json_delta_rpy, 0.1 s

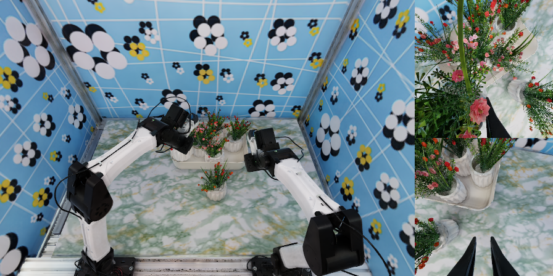R 348 -228 167, 52 11 -85, 21 -98 -1, 23. L 407 31 199, 41 -29 -86, -57 -82 0, 11. Camera -121 -57 882, 64 1 -77, 1 -100 -1

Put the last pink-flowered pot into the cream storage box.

{"right": {"position": {"x": -3.3, "y": -1.4, "z": -2.3}, "grip": 0.24}, "left": {"position": {"x": 4.0, "y": -0.4, "z": -4.1}, "rotation": {"roll": 0.0, "pitch": 0.1, "yaw": 0.2}, "grip": 0.00}}
